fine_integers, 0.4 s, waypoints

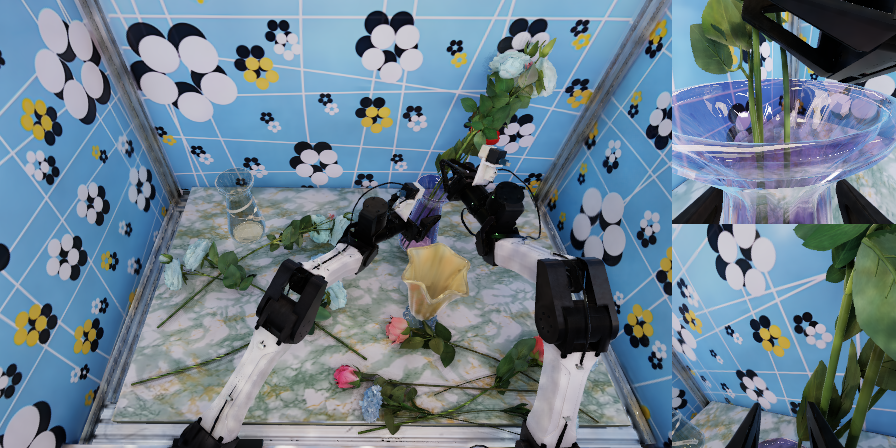R 596 -203 270, 88 45 15, 47 -79 -39, 33. L 555 -164 156, 50 -86 -2, -86 -50 2, 77. Camera -114 67 888, 64 0 -77, 1 -100 0
59568,-20278,27040,-17069,-500,-18027,3297,55506,-16393,15632,16055,-9055,15658,7726

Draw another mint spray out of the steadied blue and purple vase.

59535,-20261,26977,-17061,-512,-18026,2930,55622,-16325,15658,16105,-8985,15702,5892
